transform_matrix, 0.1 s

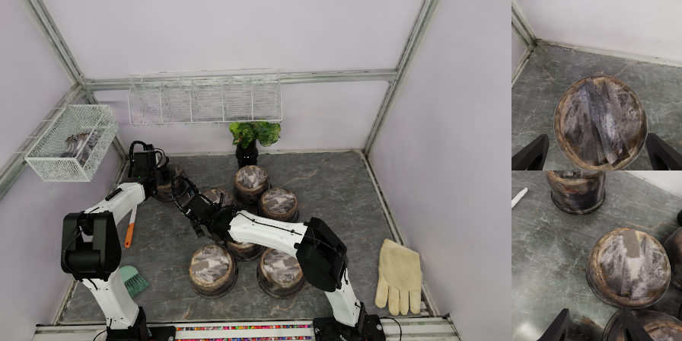R 324 118 148, 63 31 -71, 49 -87 6, 50. L 531 310 138, 76 13 -64, 17 -99 1, 92. Camera -135 -46 893, 66 -1 -76, -5 -100 -2
right matrix: 0.595 0.494 0.634 0.324 0.388 -0.867 0.312 0.118 0.704 0.061 -0.708 0.148; gripper: 0.050
left matrix: 0.627 0.170 0.760 0.531 0.113 -0.985 0.128 0.310 0.771 0.005 -0.637 0.138; gripper: 0.092

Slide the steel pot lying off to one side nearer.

right matrix: 0.595 0.493 0.635 0.324 0.389 -0.868 0.310 0.118 0.704 0.062 -0.708 0.147
left matrix: 0.627 0.170 0.760 0.531 0.113 -0.985 0.128 0.310 0.771 0.006 -0.637 0.138; gripper: 0.093
